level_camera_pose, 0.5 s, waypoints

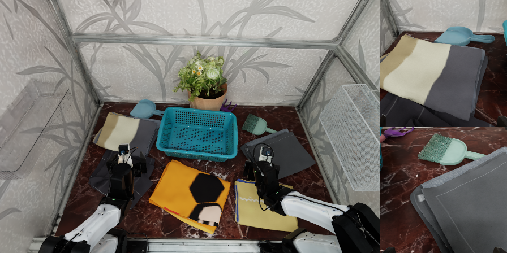R 308 796 444, 18 46 87, 98 -5 -18, 84. L -231 755 447, -14 28 95, 99 6 13, 94. Camera 891, 2 78 62, 100 -2 0
R577699361518546587598495482084 L442689362486528595599506513094

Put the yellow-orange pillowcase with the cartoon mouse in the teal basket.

R560700339524571566595496469073 L461698342518565574596505472073
